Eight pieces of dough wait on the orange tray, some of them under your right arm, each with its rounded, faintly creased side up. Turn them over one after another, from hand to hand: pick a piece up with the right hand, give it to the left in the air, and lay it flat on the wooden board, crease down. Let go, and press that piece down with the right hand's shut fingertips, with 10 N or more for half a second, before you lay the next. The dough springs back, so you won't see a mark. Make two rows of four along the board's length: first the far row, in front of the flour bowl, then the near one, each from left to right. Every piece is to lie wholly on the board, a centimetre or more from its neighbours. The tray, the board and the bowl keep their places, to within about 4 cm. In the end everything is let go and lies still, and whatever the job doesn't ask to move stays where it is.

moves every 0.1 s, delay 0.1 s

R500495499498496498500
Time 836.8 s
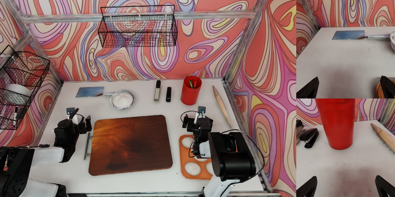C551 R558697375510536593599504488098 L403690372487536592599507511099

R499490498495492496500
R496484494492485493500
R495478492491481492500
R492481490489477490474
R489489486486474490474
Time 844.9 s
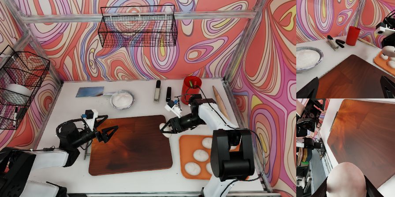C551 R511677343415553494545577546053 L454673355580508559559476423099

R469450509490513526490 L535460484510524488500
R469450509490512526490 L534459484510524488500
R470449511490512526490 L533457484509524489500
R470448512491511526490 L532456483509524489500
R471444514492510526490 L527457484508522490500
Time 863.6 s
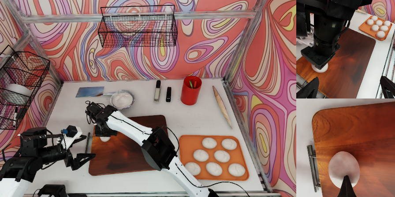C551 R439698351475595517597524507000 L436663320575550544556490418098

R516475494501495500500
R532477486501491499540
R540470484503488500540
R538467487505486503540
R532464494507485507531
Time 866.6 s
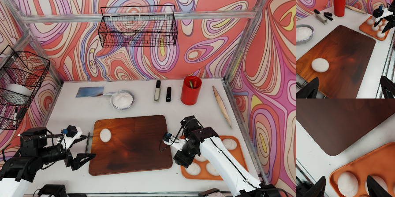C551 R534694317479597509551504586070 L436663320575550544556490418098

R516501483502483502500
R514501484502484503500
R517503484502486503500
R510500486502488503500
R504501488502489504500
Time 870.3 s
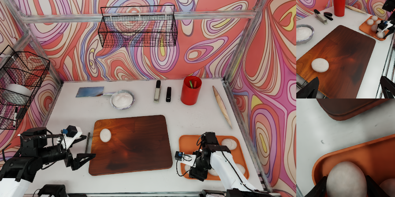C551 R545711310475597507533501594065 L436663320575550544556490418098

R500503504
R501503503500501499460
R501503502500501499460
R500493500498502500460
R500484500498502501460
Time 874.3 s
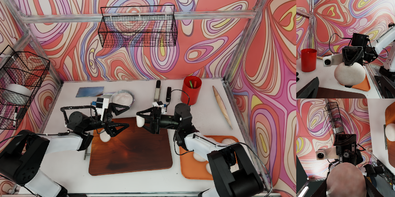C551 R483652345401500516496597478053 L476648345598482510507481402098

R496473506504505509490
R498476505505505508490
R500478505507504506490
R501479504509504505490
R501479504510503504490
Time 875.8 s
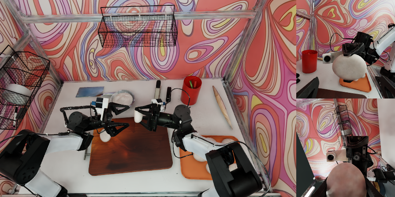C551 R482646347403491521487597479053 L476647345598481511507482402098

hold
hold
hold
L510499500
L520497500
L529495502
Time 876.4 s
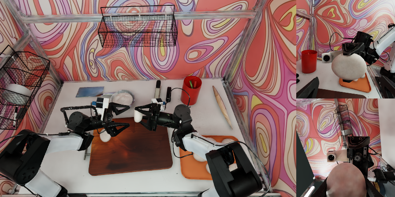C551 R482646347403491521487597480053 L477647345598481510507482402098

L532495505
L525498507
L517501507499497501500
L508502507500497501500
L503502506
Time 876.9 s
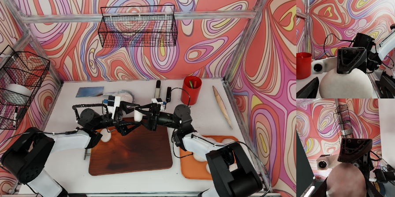C551 R482646347403491521487597480053 L488645345598481509505481402098

L501500504501498501460
L500500502501499501460
L500499502501499501460
L499499501501500500460
L499499501501500500460
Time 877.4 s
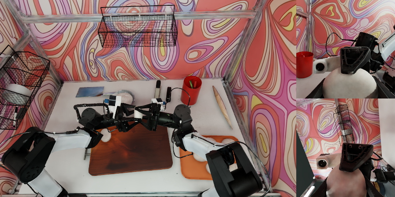C551 R482646347403491521487597480053 L488646346598482511507480402068

L498499500501500500460
R507501498500500498532 L497501500502499503490
R514502496501500496532 L497502500502499506490
R521505495502500488526 L494506501502497513490
R524513495501501481500 L491504499504497518490
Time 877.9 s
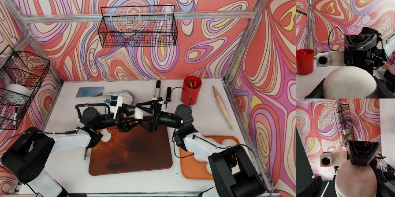C551 R483644346403492521488598483083 L489648346598486511508481402068

R526516495501501476500 L486514502503496522490
R525522495500500473500 L482525506501496525490
R524535495495499470500 L479536507499496527490
R523547493490499469500 L477538507499497527490
R524553491488499469460 L476535505500498526490
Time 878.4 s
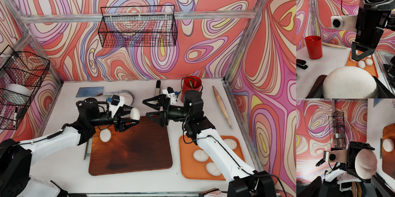C551 R493639347404513527513599497084 L484654348598514517519486403068

R525552489488499469460 L475532505501499525490
R525552491488499469460 L476531504501499524490
R524553493488498469460 L476530504501500524490
R522556495487498469466 L477532504500500524490
R520556496487498470489 L477535506498501525490
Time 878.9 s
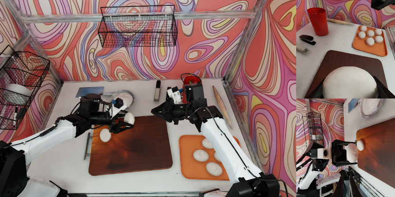C551 R500646348415544528545589498006 L475667351588544519525492403068

R516554496487498470500 L477539506497501525490
R513552497487498470500 L477539506496501525490
R508550497487497470500 L478538504497502525490
R507549498488497470500 L479536505497502525490
R506548498488497470500 L481536504497503525490
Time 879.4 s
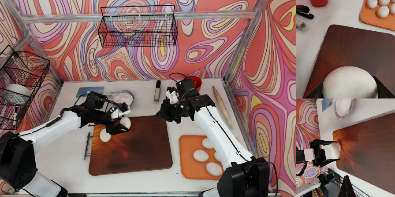C551 R503658351434571526573569496000 L468681353569571515525496403068

R506548498487497470500 L483537503496503525490
R505546497487496470500 L485537502496504524490
R505544495487496472500 L489534499496504522490
R507539492488497477500 L491526498497504517490
R508536490488498479500 L493520498497503512490
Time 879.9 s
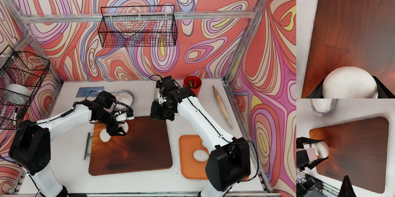C551 R500667354458589521590543500000 L462695356544590508521499402068

R508533490488498480500 L495516499498502508490
R506531490489497481500 L498514499498501506490
R506531489488498483500 L500513499498501504490
R508528488489499486500 L501509499499500503490
R508527488489499486500 L502505499
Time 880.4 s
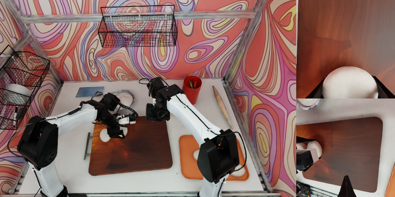C551 R499672355473595518596527502000 L460701355533594506518499402068

R507527488489498486500 L502502499
R505528488488497485500 L503501499
R506529488488497485500 L503501499
R508526487488499488500 L503501499
R510523486489500490500 L503501499
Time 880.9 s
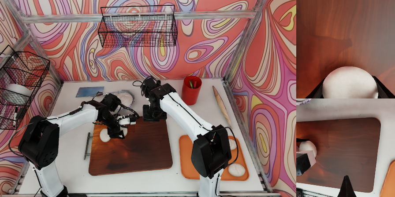C551 R498675355483597516598517505000 L459702355531595506518500402068

R510520486490500492500 L503501499
R509519487490500493500 L503500499
R508519487490500494500 L503500499
R508519487490500494500 L503500499
R507517488491500495500 L503500499
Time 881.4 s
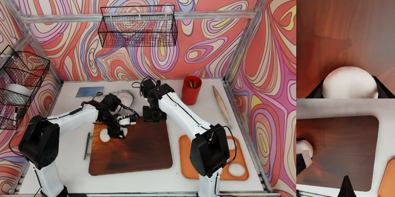C551 R499676354486598514599513505000 L460702355531595506518500402068

R506513491493500496500 L502500499
R504507494496500498500
R503504496
R502503498
R501503499
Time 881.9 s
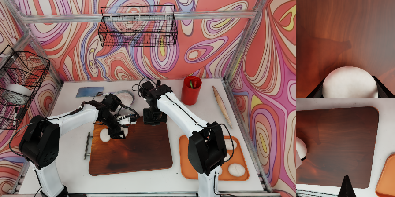C551 R500679352490599508599510505000 L460702355532594505519499402068

hold
hold
hold
hold
hold
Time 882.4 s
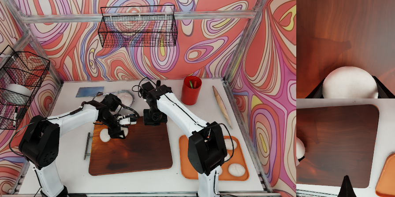C551 R500680352490599508599510504000 L460702355532594505519499402068

hold
L499506500
L499511500
L499511499
L499509499
L499504500499501500533
L499500500499501500533
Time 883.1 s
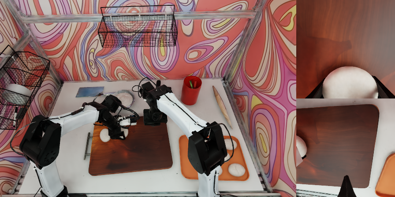C551 R500680352490599508599510504000 L460704355532594505519499402069

L498490500499500500527
L496480500
L493469497500499499500
L490461494501498496500
R492501500 L485455487503494490500
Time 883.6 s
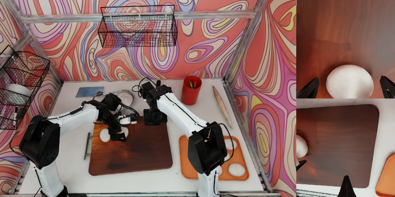C551 R500680352490599508599510504000 L461701355534594505519499402098

R484504501 L481452483504490484500
R472506502 L479458478504487481500
R461506504 L482462479504486479500
R455503506501502500500 L485465482504486477500
R456501507 L486466484505486476500
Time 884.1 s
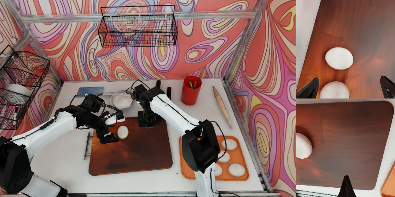C551 R492683351490599506599509507000 L454685346550585515531499405098

R458501506501503500500 L486465484505486476500
R461503504500503499500 L487464483506486476500
R462504503500503498500 L488463484506486475500
R462506503500504498500 L487464484506486475500
R464510502500504497500 L488467487505488478500
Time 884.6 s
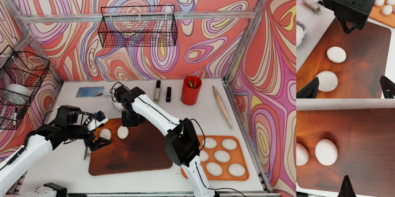C551 R473685353489599507599511507000 L447673338568566533548495412098

R467513501500504497500 L490471490504489481500
R475518501499503497500 L495480496502493488500
R483522501499503497500 L498490499501496493500
R492521502500503497500 L499496503500498497500
R496519503501503498500 L498499503
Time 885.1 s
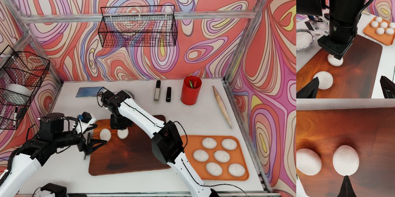C551 R461693353491599505599509506000 L445664334575552542555488417098

R496516504 L498499503
R496517503 L498499504
R496510504 L498499503
R496508504503501501500 L498499502
R495507504503501501500
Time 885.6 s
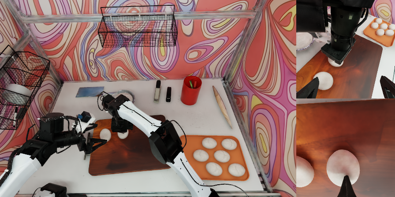C551 R462699353493600504600507505000 L444664334575551543555488418098

R496509504503501501500
R496509504
R495511504
R495514504
R495517504
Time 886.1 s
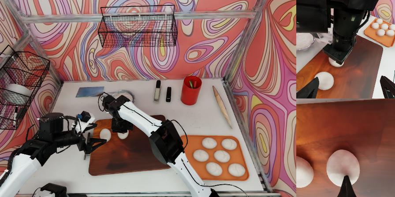C551 R462699353492600504600508505000 L444664334575551543556488418098

R495517504
R495516504
R495516504
R495516504
R495516504
R495516504
R495516504
R495516504
R495516504
R495516504
R495516504
R495516504
R495516504
R495516504
R495516504
R495500504
R495484504
R505478501502498500500
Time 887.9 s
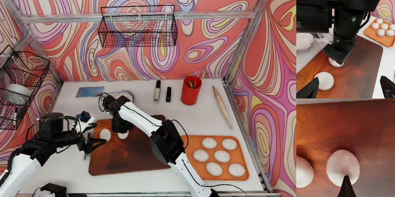C551 R461698353491599505600509505000 L444664334575551543556488418098

R517474495502495499500
R534479487502490498540
R538473488504486501540
R539470493507483504540
R535471498509482506532
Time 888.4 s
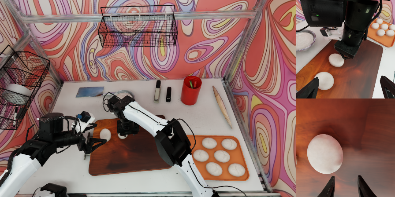C551 R472696348496600501599504514043 L444664334575551543556488418098

R533479497509480506524
R532484495508480506509
R532486495508479506500
R532486496508479506500
R532486496509479506500
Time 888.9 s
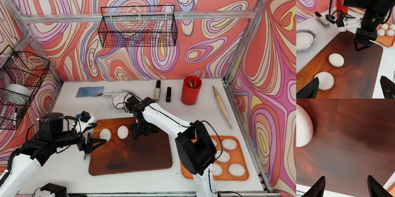C551 R490692344493600503594506534071 L444664334575551543556488418098

R532487495508479506500
R532488493508479505500
R532489493508479505500
R533490492507478505500
R533492492507478505500
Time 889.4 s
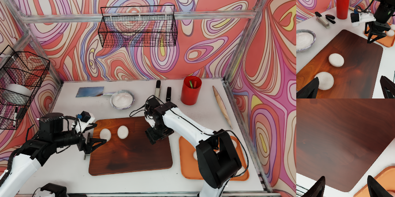C551 R507691339488599505584507554071 L444664334575551543556488418098

R533493492507478505500
R533494491507478504500
R533494490507477504500
R533495490507477504500
R534496490506477504500
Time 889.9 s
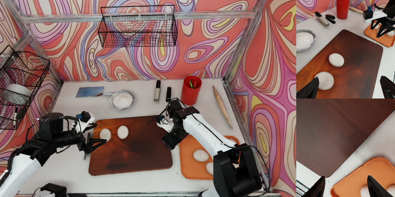C551 R524692335485599506570507571071 L444664334575551543556488418098

R534497489506477504500
R533499488506476504500
R533500486505476504500
R533500485505475503500
R532501484505475503500
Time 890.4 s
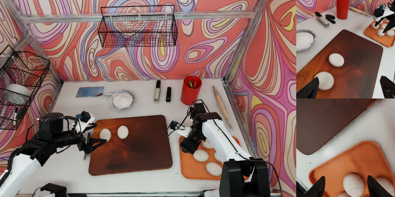C551 R541693332481598507554505584071 L444664334575551543556488418098

R519499487504480503500
R515500488503481503500
R513500489503483503500
R516502488502485504500
R511501489501488503500
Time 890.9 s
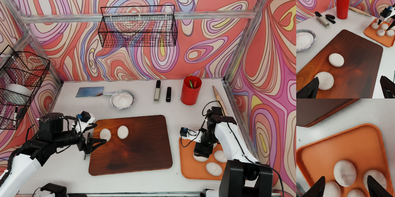C551 R554695328479598506535501594071 L444664334575551543556488418098

R505502491501489503500
R502504492500491503500
R503505492500493504500
R504505494500495504500
R503505495500495504500
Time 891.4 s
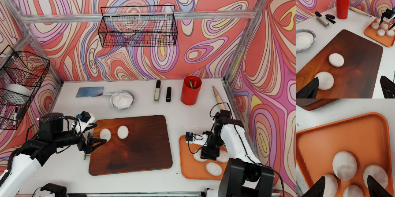C551 R559697326478597506527500596071 L444664334575551543556488418098

R501505496500495503500
R502504497500495503500
R501504497501496503500
R500503498500497503500
R497501499500498503500
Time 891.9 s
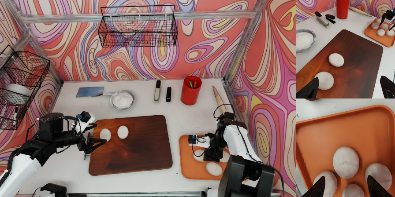C551 R561699325477597505522501597071 L444664334575551543556488418098

R496500500
R496499500
R496499500
R496499500
R497499500
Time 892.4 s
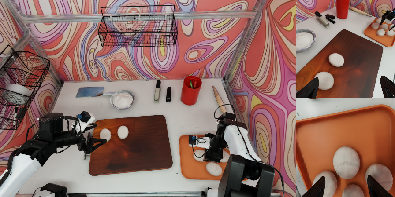C551 R561699325477597504521501598071 L444664334575551543556488418098

R498499500
hold
hold
hold
hold
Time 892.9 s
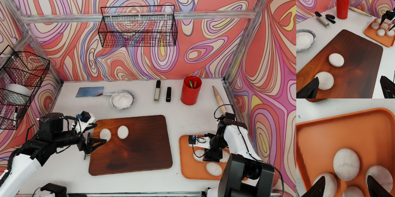C551 R560699325475597504521501598071 L444664334575551543556488418098

R498511500
R495522502500499500500
R493532503
R492535504501498499500
R494526508503499498500
R497518509504500498500
R499510507503501499500
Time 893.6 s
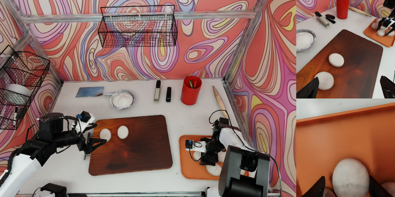C551 R558709324474597501518504598071 L444664334575551543556488418098

R500506506503501499500
R499504504
R499504502
R499504501501501499490
R499504500500501499490
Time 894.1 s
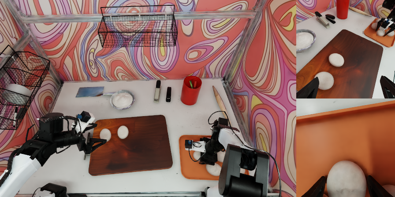C551 R558711326474597504519501598069 L444664334575551543556488418098

R499503501500501499460
R499501501500501500460
R499492500499502501460
R498483501499502502460
R491472503496507506460
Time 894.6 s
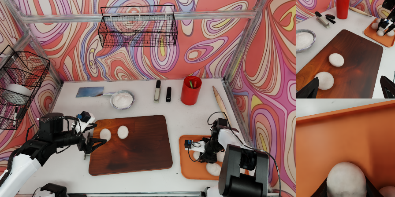C551 R557711326475597504520502598053 L444664334575551543556488418098

R485461506494511510490
R477456509492515514490
R471456506489517517490
R466460503486518519490
R464463502484519521490
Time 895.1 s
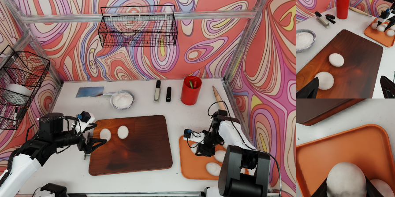C551 R552699330465594502533510594053 L444664334575551543556488418098

R463465502484519521490
R463465504484519522490
R463465506485518522490
R463465507485518522490
R463466508485517523490 L506498502501502496500
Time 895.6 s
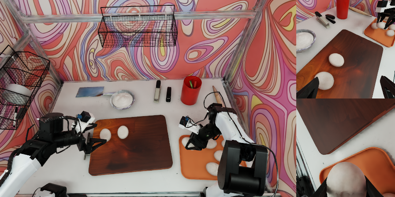C551 R539690332445583496546534582053 L444664334575551543556488418098

R462465508486517523490 L511495503502504493500
R463465510486517523490 L519492506503507488500
R463464511486516523490 L526490507503509484500
R464464513486516524490 L530487508504511481500
R464464514486515524490 L534483507505512479500
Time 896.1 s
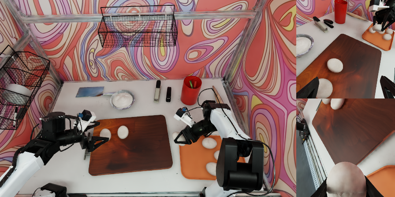C551 R525680335425566495549561562053 L449664337581542540550485415098

R464464515486515524490 L534479507506512478500
R464463517487514524490 L534477507507512478500
R465463518488514524490 L533475506507512478500
R466463518488514525490 L533474506508513478500
R466463516488514525490 L532473505508513478500
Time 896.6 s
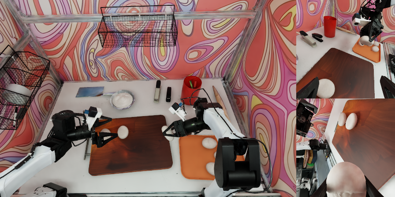C551 R513673338412548497543580541053 L459662341592523532537478410098

R467459516488513525490 L530472504509513477500
R467454517490512525490 L528470502509512477500
R468451520491511525490 L527467500509512477500
R468450520491510524490 L523465498509511479500
R468447522492510524490 L520462498509511480500
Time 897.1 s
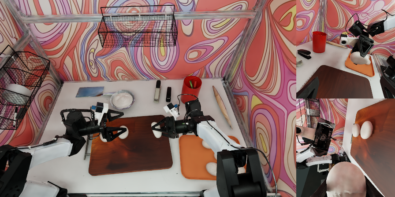C551 R500668340404527504528595512053 L471659345598500521520475405098

R468443521493510524490 L514461498509508483500
R470441518495510523490 L510465497508507487500
R476445517498509520490 L506474494506505491500
R482450516499510518490 L505483495504504494500
R488457516500510515490 L505492496502503497500
